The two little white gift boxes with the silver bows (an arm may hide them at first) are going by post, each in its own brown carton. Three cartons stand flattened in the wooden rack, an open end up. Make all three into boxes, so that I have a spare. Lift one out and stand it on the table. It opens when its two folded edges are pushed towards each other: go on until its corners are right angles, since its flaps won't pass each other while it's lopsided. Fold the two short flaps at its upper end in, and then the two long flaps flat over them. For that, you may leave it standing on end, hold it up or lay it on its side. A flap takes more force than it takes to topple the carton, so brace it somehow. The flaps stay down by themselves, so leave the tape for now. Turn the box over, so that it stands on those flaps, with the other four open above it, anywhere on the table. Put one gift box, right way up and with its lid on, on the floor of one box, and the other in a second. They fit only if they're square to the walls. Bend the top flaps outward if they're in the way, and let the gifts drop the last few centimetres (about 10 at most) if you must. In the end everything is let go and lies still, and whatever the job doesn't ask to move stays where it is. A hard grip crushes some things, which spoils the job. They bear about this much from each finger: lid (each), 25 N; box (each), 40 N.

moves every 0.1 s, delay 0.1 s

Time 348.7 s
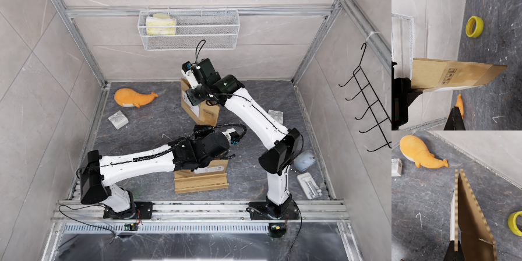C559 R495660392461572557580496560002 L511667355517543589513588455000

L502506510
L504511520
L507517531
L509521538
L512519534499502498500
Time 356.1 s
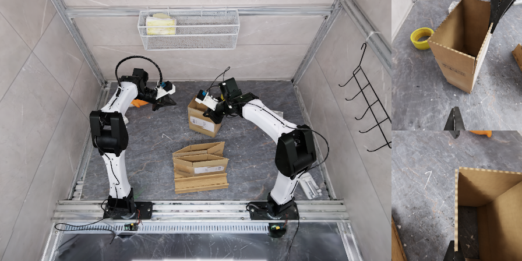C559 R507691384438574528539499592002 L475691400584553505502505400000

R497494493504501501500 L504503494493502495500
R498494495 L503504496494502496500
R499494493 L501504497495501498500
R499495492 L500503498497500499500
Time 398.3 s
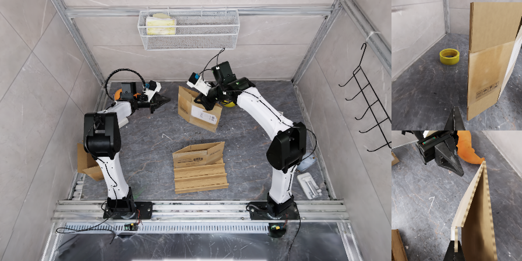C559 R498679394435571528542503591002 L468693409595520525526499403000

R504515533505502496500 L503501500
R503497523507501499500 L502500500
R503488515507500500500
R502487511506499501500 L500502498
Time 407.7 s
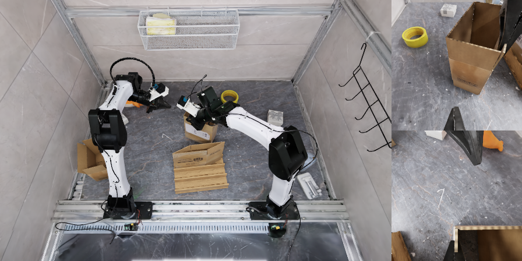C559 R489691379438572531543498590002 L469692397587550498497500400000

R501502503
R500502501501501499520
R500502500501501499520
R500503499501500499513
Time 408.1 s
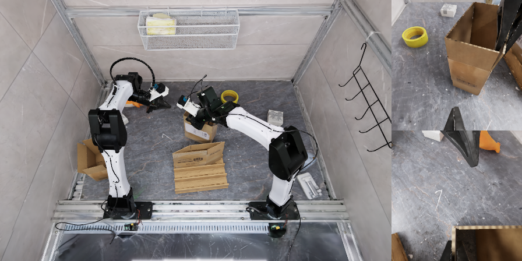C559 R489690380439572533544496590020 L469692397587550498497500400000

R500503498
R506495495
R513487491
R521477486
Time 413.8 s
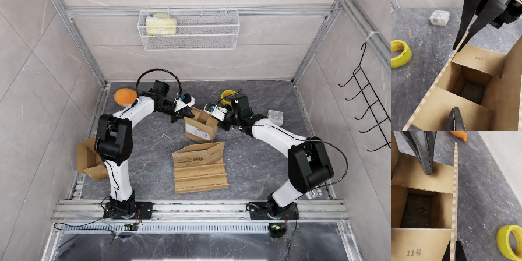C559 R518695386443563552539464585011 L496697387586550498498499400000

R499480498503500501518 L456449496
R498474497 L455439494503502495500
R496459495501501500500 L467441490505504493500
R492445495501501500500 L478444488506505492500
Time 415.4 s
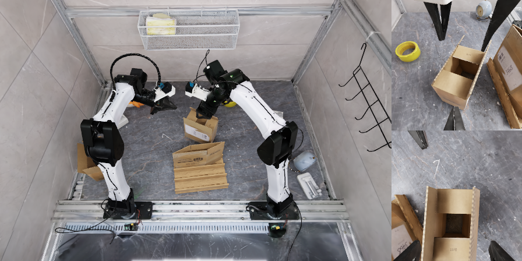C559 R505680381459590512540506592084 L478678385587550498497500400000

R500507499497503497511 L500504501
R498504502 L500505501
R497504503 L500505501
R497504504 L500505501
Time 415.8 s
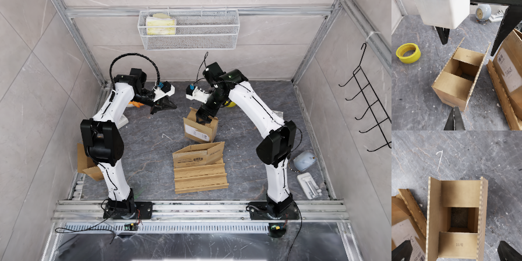C559 R505680380460591510541508591094 L478678385587549498497500400000

R498505504 L500505501
R499504504 L500505501
R500502503 L500505501
R501499502 L500504501
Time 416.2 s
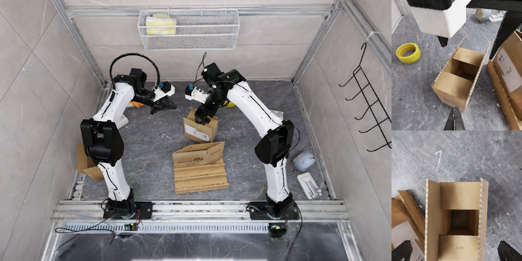C559 R505682380462592509542508590094 L478678385587549498497500400000

L500503500
hold
hold
hold
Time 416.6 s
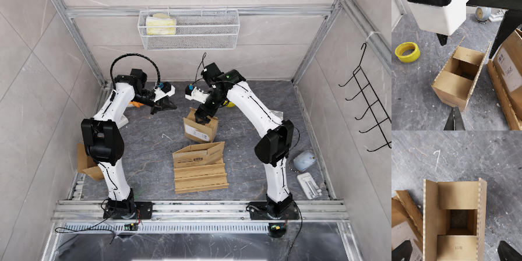C559 R505682381462592510542508590094 L478679385587549497497499400000

R497499498501501501500 L499500502499498500500
R494500497501503500500 L499499503497495499500
R495500497501503500500 L497496506495490497500
R498500496 L496493508493486495500
R501509498 L494483511492482491500
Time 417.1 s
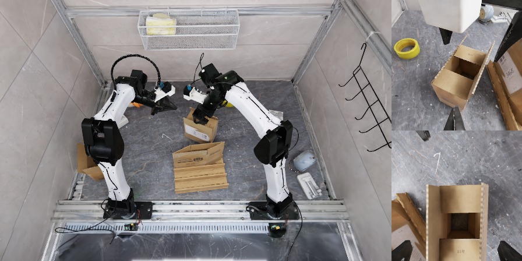C559 R503682380462592511544507590094 L477682386587549499504491401000

R503518499 L493472513493479488500
R503521499 L494465512493478485500
R501515500503501502500 L494463511492478483500
R499501502505500504500 L494461509491479481500
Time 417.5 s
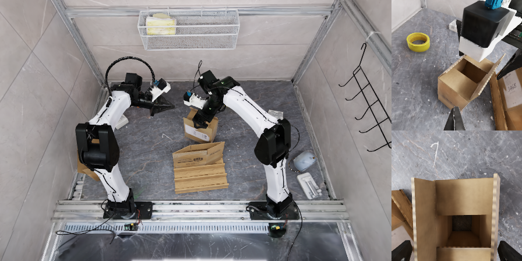C559 R504693379465594508545509589094 L475679388590541513525477406000

R499491502505500504500 L493460507490480480500
R502487508504500504500 L491458503490483479500
R507487512503500503500 L491456499490484478500
R507489510503500503500 L491455493490487477500
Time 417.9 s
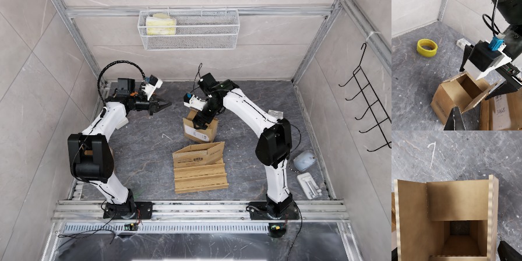C559 R503693381464593510545508589094 L472674388592529526537455418000

R506494507 L491455487489489476500
R505502502500499501484 L491454481489491476500
R503504500500499501484 L491455475489493475500
R502506499500499501478 L491456468489496476500
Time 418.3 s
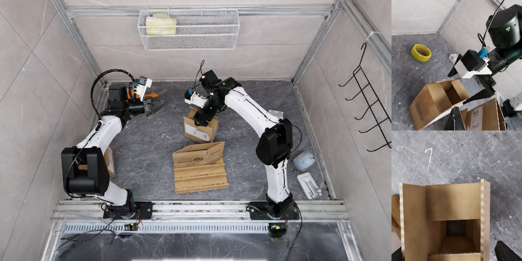C559 R504691382463592512546506589083 L469668383593516533535435432000

R503508499500499501486 L492457462489498476500
R503509498501499500480 L492460456489500477500
R503509498502499500487 L494463451489502479500
R504509498503499499482 L495468453491503482500
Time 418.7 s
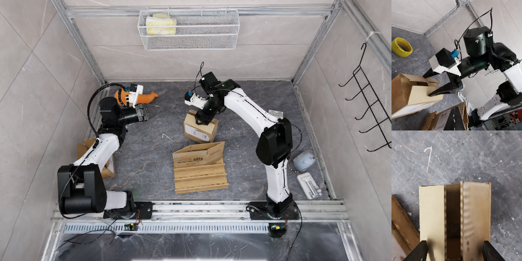C559 R503694383463592512545507589054 L466662370594499534517414451000

R505508498504499499489 L496471456493503485500
R505505498503499499486 L497476466497502489500
R504504497502499499492 L498479473499501492500
R504504496501499498492 L499482483503500495500
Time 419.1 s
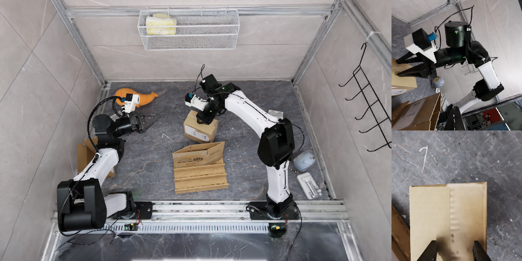C559 R504696383462591515546504589038 L466658360595492531505408461000

R504503495 L498485490504499497500
R504503494 L498488494505498498500
R503503493 L498490496506498498500
R503503493 L498491497506497499500
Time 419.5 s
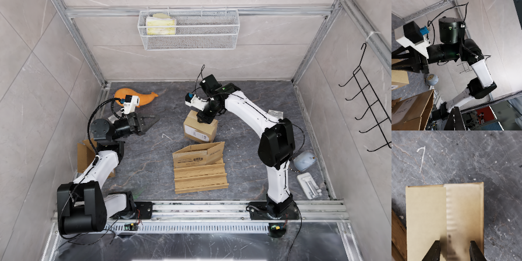C559 R504696384463591517546502589033 L466656357595490529501407463000

R503503494 L498492497506497499500
R504503495 L498493499505497499500
R504503496 L499494500504497499500
R503498496499500498500 L499496501503498499500
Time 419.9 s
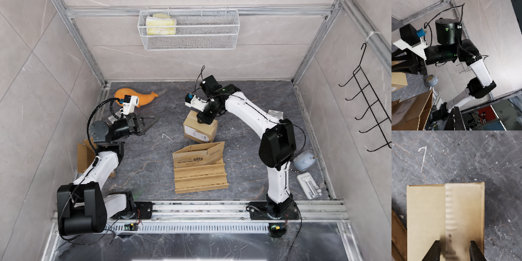C559 R504696383462591517545502589033 L466655356595488530501409459000

R502494496501500497500 L499498501
R502489496
R502484498
R501484501501501500540
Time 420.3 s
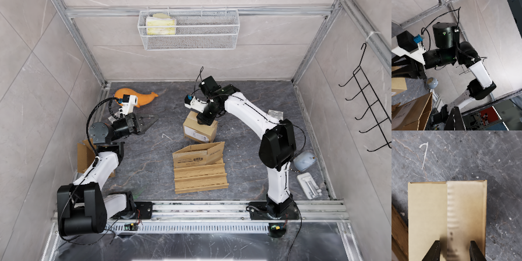C559 R505696380466593515544502590033 L465654356594487531501410457000

R499485505503501502540
R496486508504501503540
R495486509505501504524
R495486510505501504514
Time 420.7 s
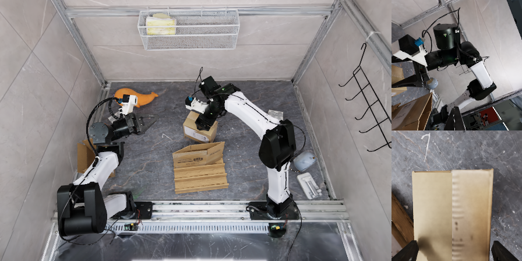C559 R506696379468594513544502590092 L465654356594487531501410457000

R494486510505501504500
R494486510505501504500
R495488509504501504500
R497492506503501502500
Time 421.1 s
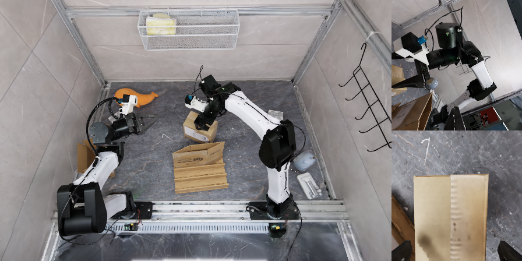C559 R505693381466593516544501590094 L465654356594487531501409457000

R499496503
R500497502
R500498501
hold
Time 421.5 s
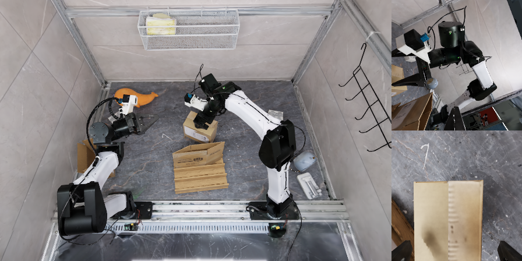C559 R504692381465592517544500590094 L465654356594487531501409458000

hold
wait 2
R497500496499501499500
R494500492498501497500
R494501492497500497500
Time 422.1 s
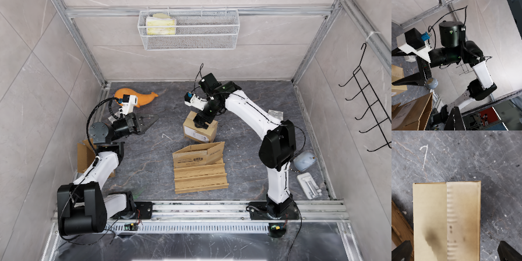C559 R504691382466592519546499589094 L465654356594487531501409458000

R496504492497500497500
R500510494496500497500
R502514495496500496500
R501514495496500497500
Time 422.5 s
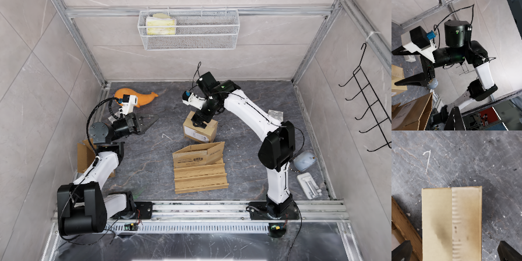C559 R502689381465592519546498589094 L465654356594487531501409458000

R501513495496500497500
R501513496496500497500
R500513496496499497500
R500511497497499498500
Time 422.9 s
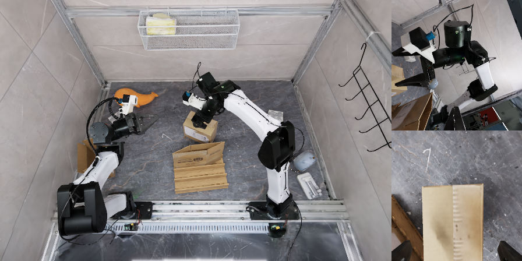C559 R503690380467593518546499589094 L465654356594487531501409458000

R500508499
R500503500
hold
hold
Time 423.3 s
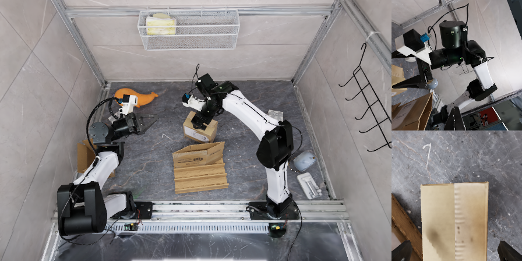C559 R503692380468593516546500589094 L465654356594487531501409458000

R500509499
R500517499
R499524500
R497522503
R495515506504500503500
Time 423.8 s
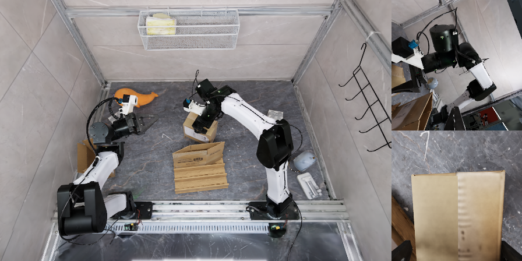C559 R504701378471595512546503589094 L465654356594487531501409458000

R494509507505500504500
R493500507505500504500
R494495506505500504500
R495491506504500503495
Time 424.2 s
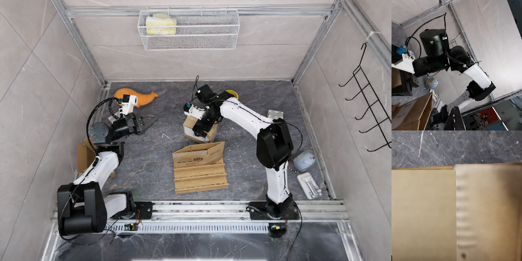C559 R504706378470595513546502589094 L465654356594487531501409458000

R496492504503500503495
R497492503503500502492
R497491503503500502492
R497480502503500503492
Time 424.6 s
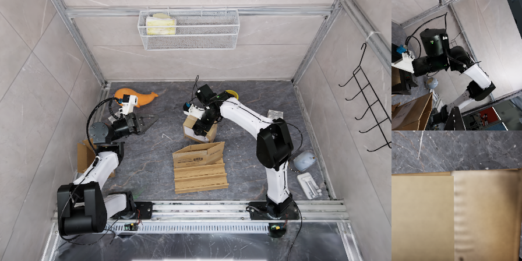C559 R503705379470594514546501589086 L465654356594487531501409458000

R498469502502500503492
R494455507502506510495
R491446511502512518495
R489451513500519526506
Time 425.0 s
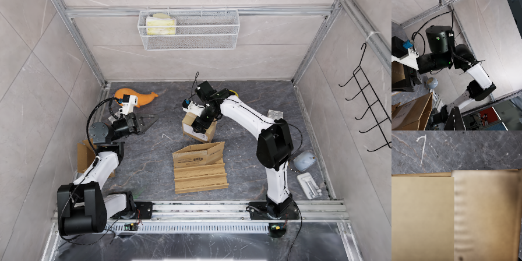C559 R501699380465592517548502588086 L465654356594487531501409458000

R488455516499523533500
R489457518498525537500
R488457519497524540500
R487451518496521543500
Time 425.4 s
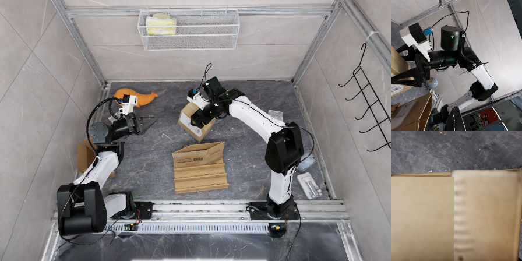C559 R501691383446581524565521573086 L465654356594487531501409458000

R487444517497519545500
R491436511497516547500
R495431506497513548500
R500427497496509549500
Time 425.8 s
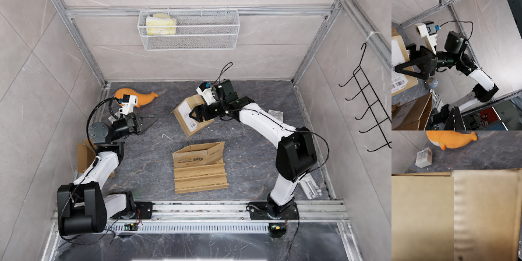C559 R500683385425558532564552556086 L465654356594487531501409458000

R504424491495505549500
R511423478494499548500
R517422467494495548500
R522427455495490544500 L511499502
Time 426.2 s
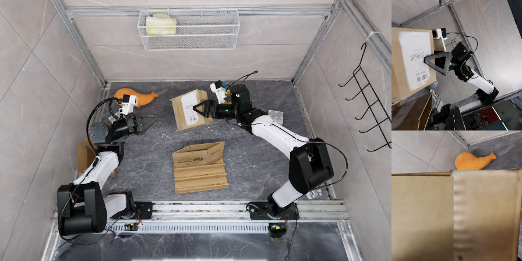C559 R505670379410527533540581543086 L465654356594487531501409458000

R525432447497486540500 L522499504
R521441454500486531500 L529497505
R517451461502488524500 L528492507503497501500
R510461476504492515500 L516488508505495501500
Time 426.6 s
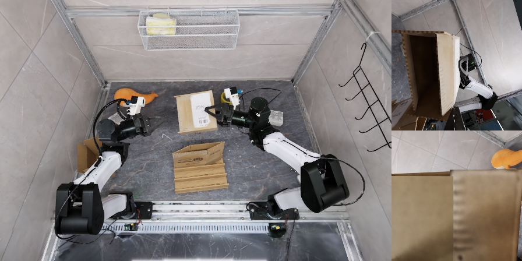C559 R511659366403499523508592537086 L473657356595489528500407463000

R507472486505495509500 L506486507506495500500
R505479494506498506500 L500487505506496500500
R505484497505500504500 L500487502506497500500
R505487499505500503500 L501486501507498500500
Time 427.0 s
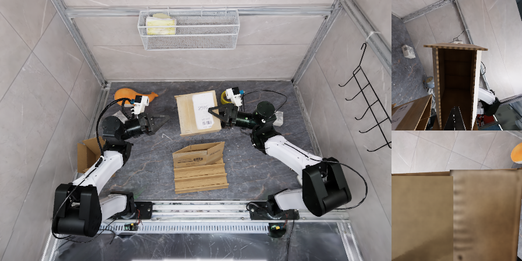C559 R512655362402492518500593538086 L475658358595490531502407464000

R505489499505501502500 L501486500507498500500
R504491499505501502500 L501486499507499500500
R503493499504501502500 L501490498505500500500
R501496500 L501495499
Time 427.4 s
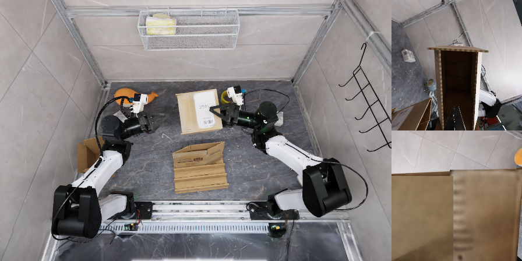C559 R513652362402490518498591541086 L475654358594488532503409459000

hold
hold
R500502501
R500502501
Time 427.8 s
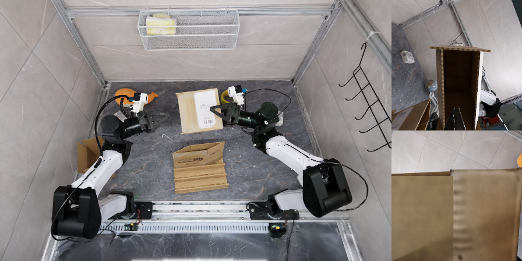C559 R513652362402489518497591542086 L475654358594488532502409458000

R500502501
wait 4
L508500502
L516499504499501500500
L527499508499501501500
L532501512498500501500
L534504514497499501500
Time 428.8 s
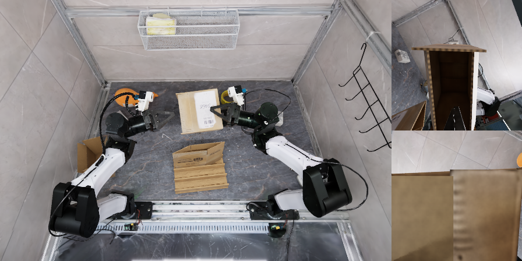C559 R513652362402489518497591542086 L483651358595487527500410456000

L533506515497498502500
L531506515497496502500
L531506514498496501500
L525506512498496501500
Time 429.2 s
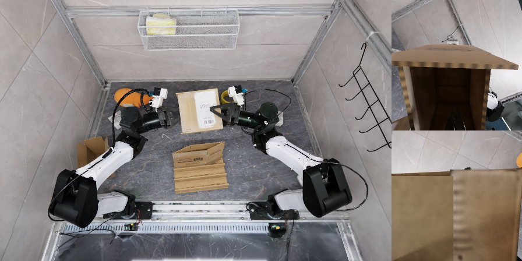C559 R513652362402489518497591542086 L495651360596488526500410456000

L519507511498496501500
L509505510498496501522
L504504507499497501522
L501505506498498501540
